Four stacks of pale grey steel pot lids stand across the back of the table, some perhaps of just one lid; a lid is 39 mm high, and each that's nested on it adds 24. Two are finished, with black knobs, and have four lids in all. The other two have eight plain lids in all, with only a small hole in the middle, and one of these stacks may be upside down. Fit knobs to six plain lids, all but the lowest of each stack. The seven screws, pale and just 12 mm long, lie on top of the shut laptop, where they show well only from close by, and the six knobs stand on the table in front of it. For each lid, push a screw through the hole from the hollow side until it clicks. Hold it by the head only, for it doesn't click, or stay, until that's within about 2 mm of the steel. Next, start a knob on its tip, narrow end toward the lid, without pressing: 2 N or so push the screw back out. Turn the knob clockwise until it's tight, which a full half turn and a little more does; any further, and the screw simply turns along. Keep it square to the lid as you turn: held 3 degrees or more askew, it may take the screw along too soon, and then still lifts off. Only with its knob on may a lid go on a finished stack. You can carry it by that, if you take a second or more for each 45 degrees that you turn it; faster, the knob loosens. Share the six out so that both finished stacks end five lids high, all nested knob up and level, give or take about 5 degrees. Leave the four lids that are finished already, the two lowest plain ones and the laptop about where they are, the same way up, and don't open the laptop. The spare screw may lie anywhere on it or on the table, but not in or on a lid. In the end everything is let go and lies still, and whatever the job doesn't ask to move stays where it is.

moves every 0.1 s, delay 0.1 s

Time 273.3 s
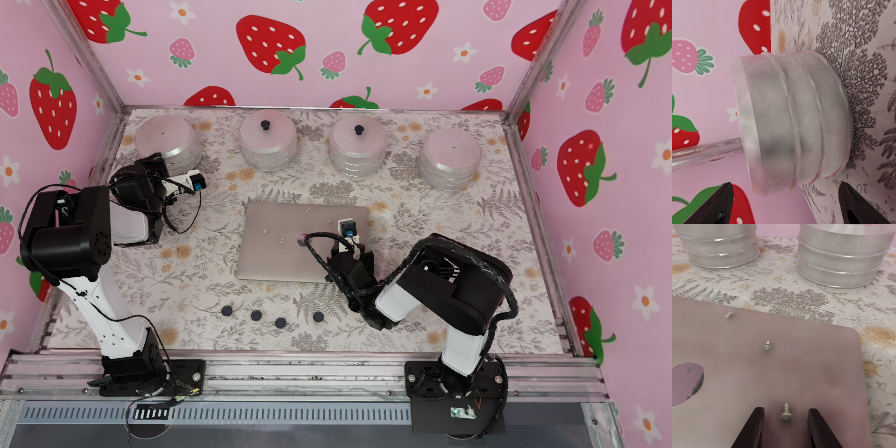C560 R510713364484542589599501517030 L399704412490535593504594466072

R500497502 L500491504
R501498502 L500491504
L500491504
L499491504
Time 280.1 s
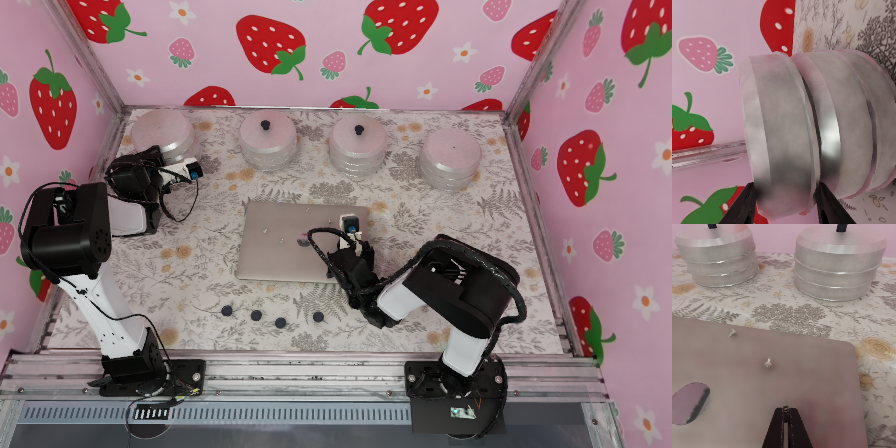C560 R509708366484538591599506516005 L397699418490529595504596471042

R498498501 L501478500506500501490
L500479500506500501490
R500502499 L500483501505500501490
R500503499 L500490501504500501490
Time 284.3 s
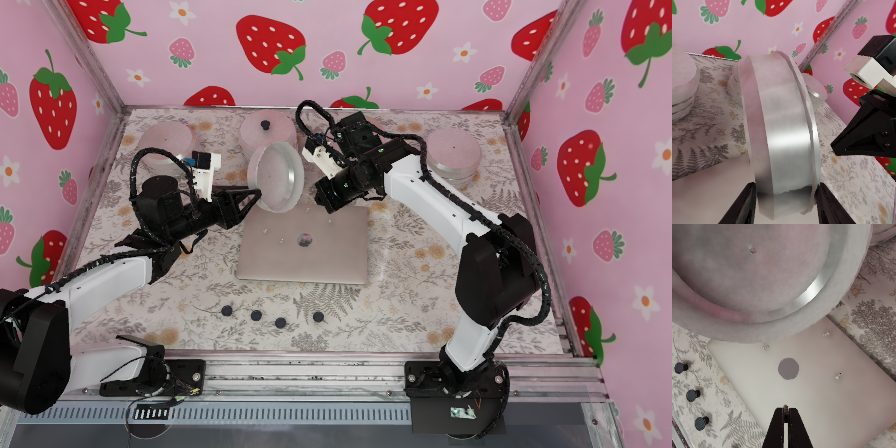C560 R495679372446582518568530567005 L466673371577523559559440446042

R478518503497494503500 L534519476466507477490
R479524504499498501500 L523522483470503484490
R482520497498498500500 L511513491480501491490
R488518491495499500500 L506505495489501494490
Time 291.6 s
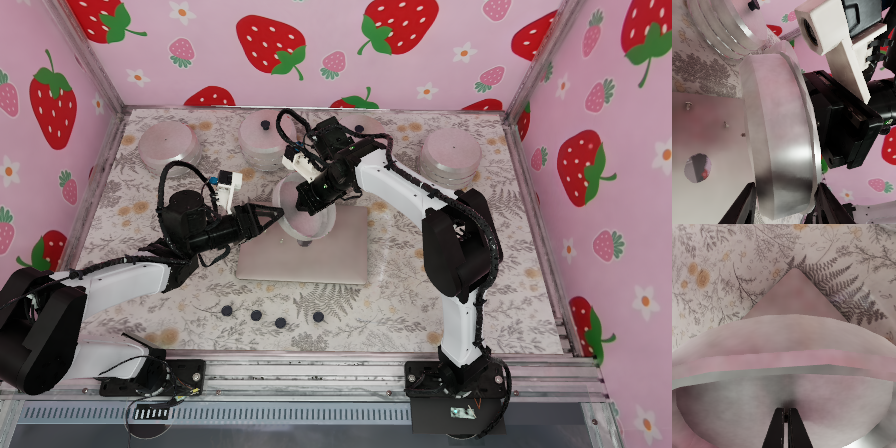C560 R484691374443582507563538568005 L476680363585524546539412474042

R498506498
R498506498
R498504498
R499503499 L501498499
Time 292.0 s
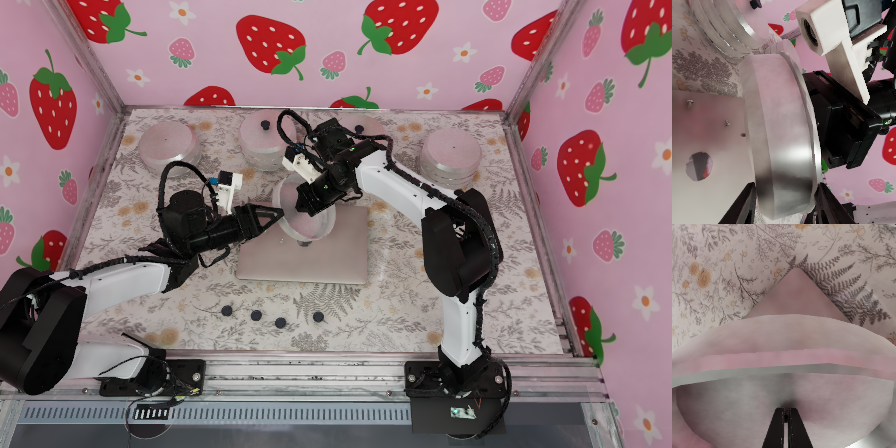C560 R484692374442582507563539568005 L476681363585525546540412475042

R499502499 L501497499
L501497500
L501497500
L501497500
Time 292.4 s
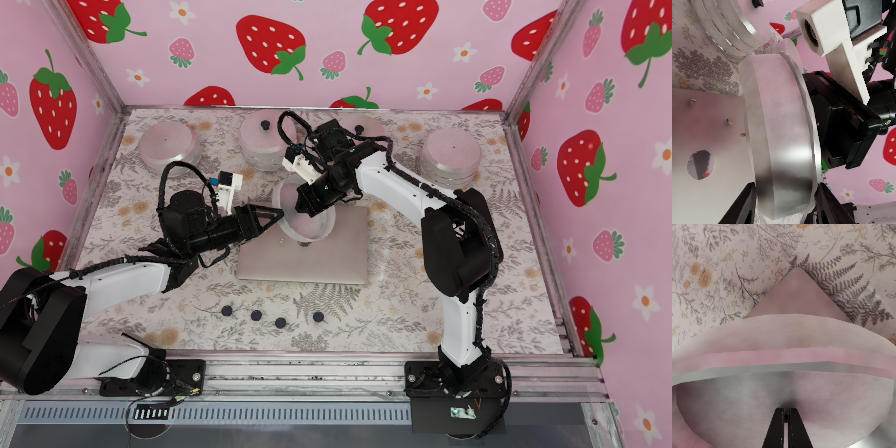C560 R484692373442581506562539568005 L476681363585526546540412475042

L501497499
R500501499500499500514 L501497499
R500501499500499500514 L502497499
R500501499500499500509 L502497499
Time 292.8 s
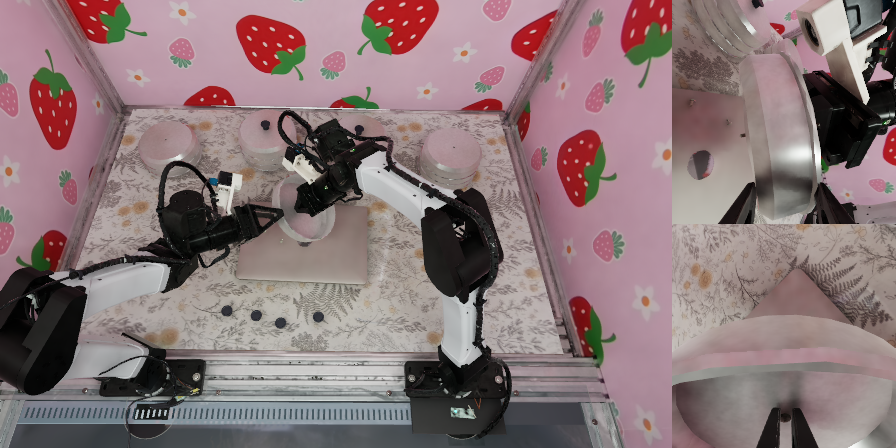C560 R484692374442581507562539568013 L476681363585526546540412475042

R499501497 L502497500
R499501497 L501497500
R499501497 L501497500
R499501497 L502497500
R500501496498499499500 L502497500
R501501494 L501497500
R503501493497499499500 L501497500
R506498490496499498500 L501497500
R509496488495498498500 L502498500
R515489485494498498500 L501498500
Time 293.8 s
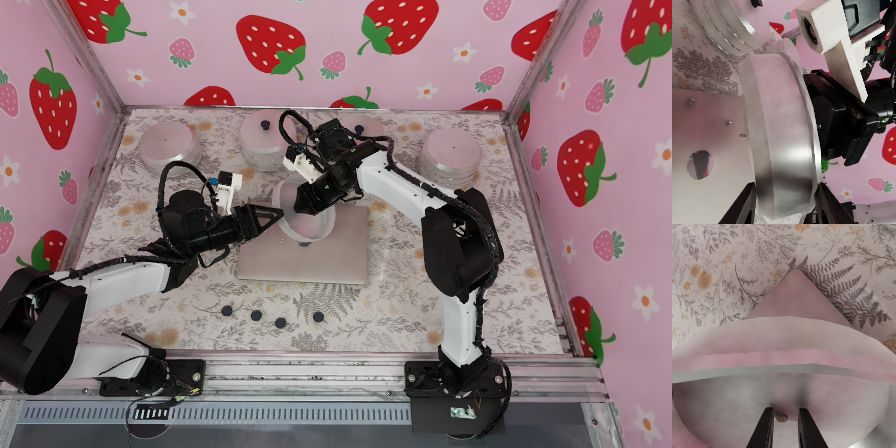C560 R484692374441581506562540567018 L476681363586525545540412475042

R521482483494498498500 L500497501
R531470482495499497500 L500497502
R539461482496499496500 L498499504
R547456475500495493529 L496504505499496502490
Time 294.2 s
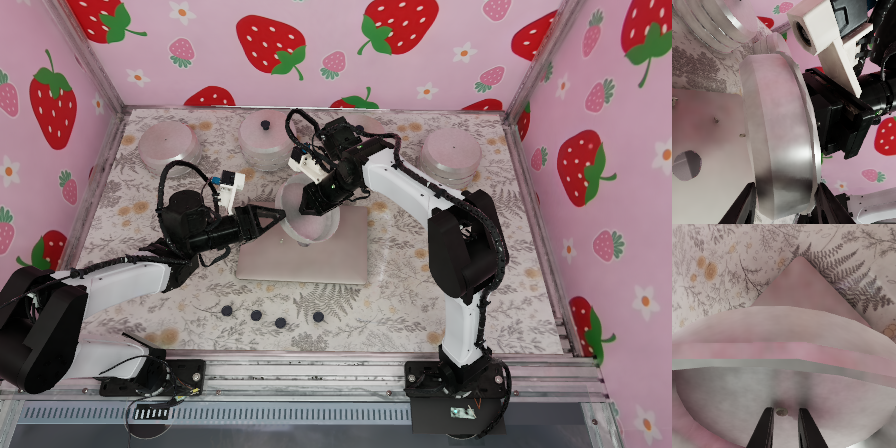C560 R488690371442581502562543566018 L478678361588521542535411470042

R552453471505491490529 L493511506495495504490
R552457454512480487516 L492519505492494505490
R550465441517470484500 L492521504491494506490
R544483433521460481500 L493522502491495506490
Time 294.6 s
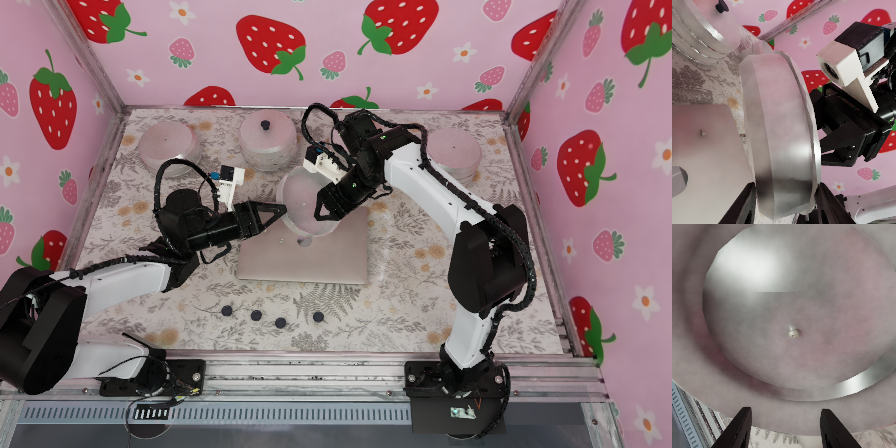C560 R500680362447585500557536574047 L478675362589517543533412465042

R538499429522453478500 L494520501491497505490
R524514438524449478500 L496517499493498504490
R514521450527448480500 L497513499495499503490
R504530460527447482500 L498509499496500502490
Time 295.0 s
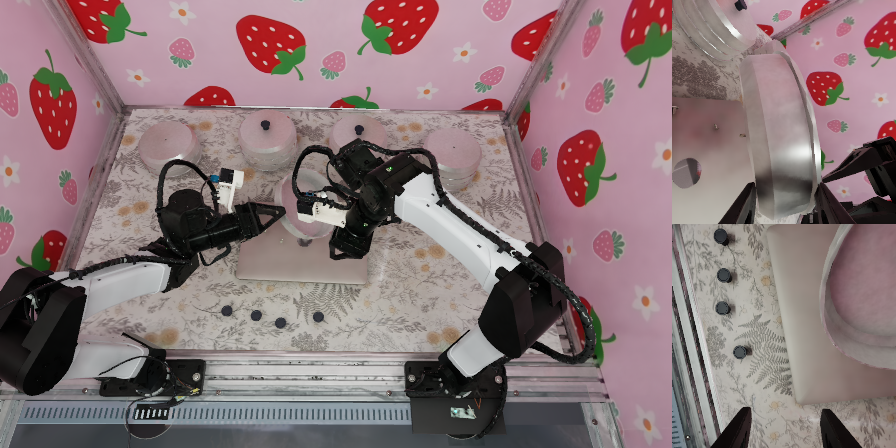C560 R504681340463593496519512597047 L477678362587522545537412471042

R496536467527448484500 L499505499
R486543476525449485500 L499503499
R479549482523451486500
R479551491518459488500
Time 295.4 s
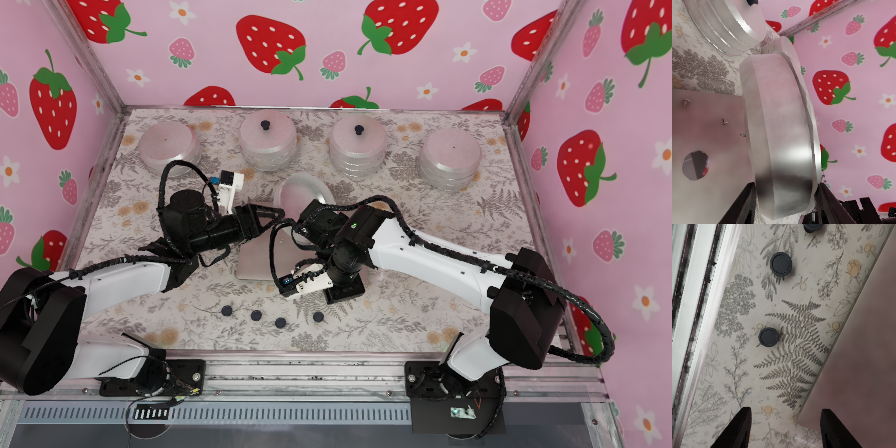C560 R500696324480598498463494593047 L476680362586525545539412474042

R483551496514467489500 L501498499
R495534499508478492500 L501499499
R504519499504486493500 L501499499
R508504501502493495500
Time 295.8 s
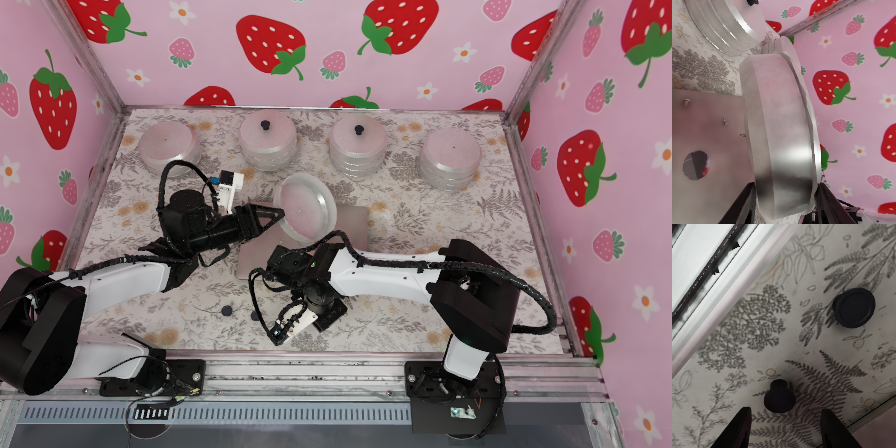C560 R494713319491600501434493575047 L476680362586525544539412474042

R509498502502496496500
R510497503502498496500
R510497503502499496500
R511497503502499496500
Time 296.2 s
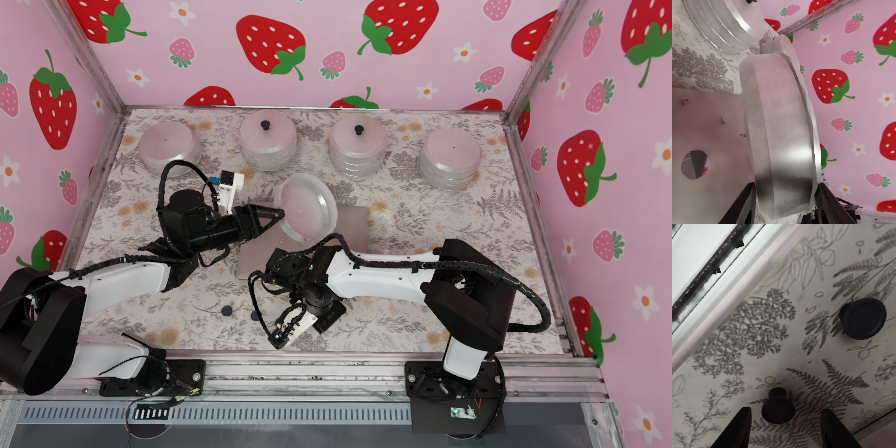C560 R493714318491600501431493572047 L477680362586525544539412473042

R511497503502499495500
R510496502502500496500
R508496502501500497500
R506496501
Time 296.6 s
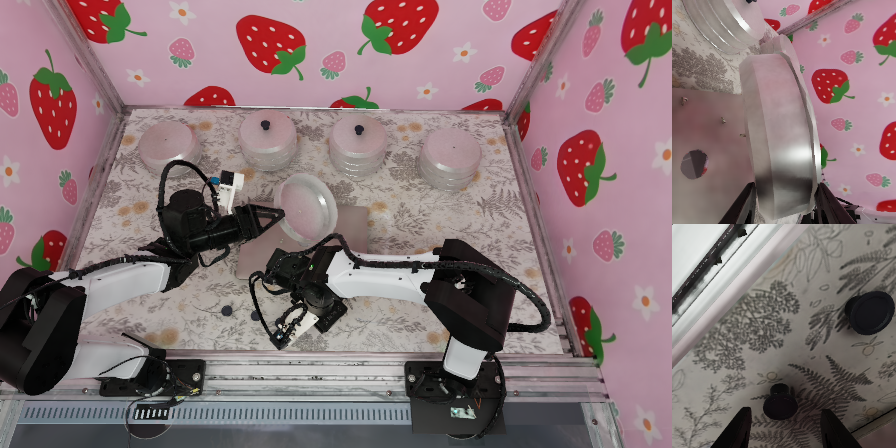C560 R495715319493600502430493571047 L477680362586525544539412473042

R503496501
R500496500
R498496500
R498496501
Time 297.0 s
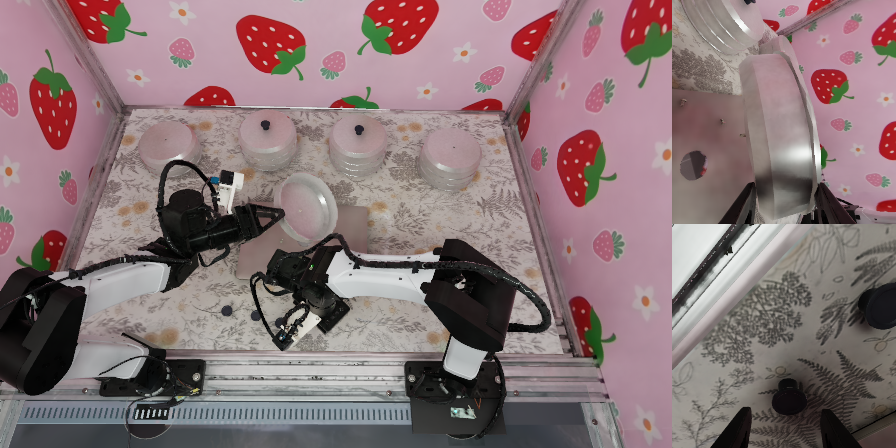C560 R496714319495600502430495571047 L477680362587524544539412473042

R498497501
R498498501
R498499500
R498500500
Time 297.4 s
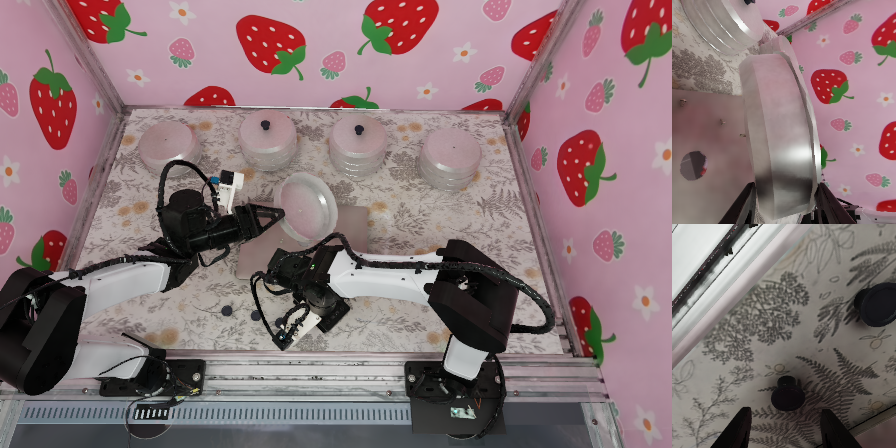C560 R496714319495600503430494571047 L477680362587524544539412473042

R498500500
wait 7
R498503501500500499500
R498507502499501498500
R499512502498501496500
R500519501497501494500
R502519500497500493500
R502516500498500494500
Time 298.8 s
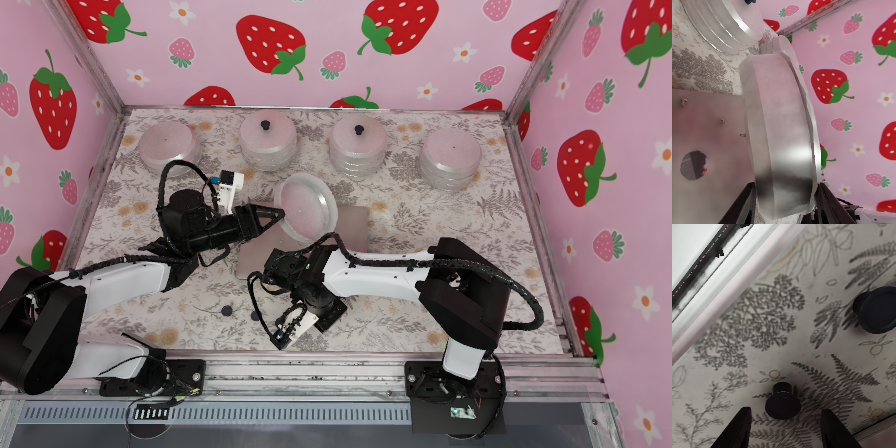C560 R495716319497600502430497571047 L477680362587524544539412473042

R501509501499500497500
R501507501
R502506500
R502506500
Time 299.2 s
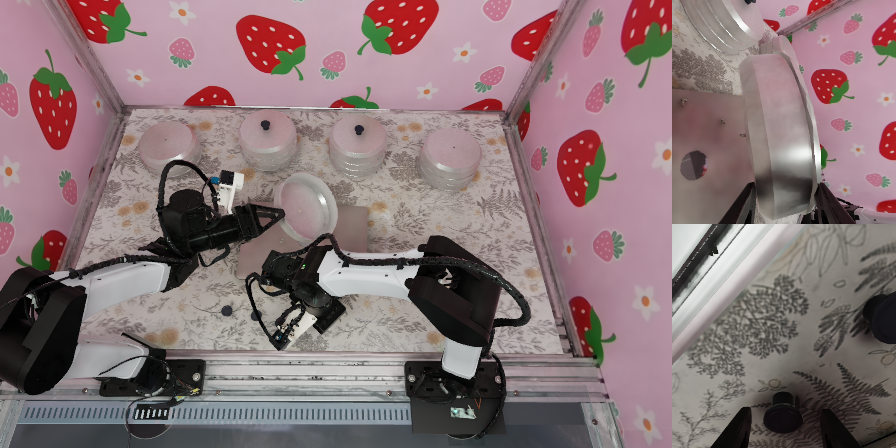C560 R495718319499600501430498571047 L477680362587524544539412473042

R502506500
R503506500
R503506500
R502504500
R502502501
R502501501
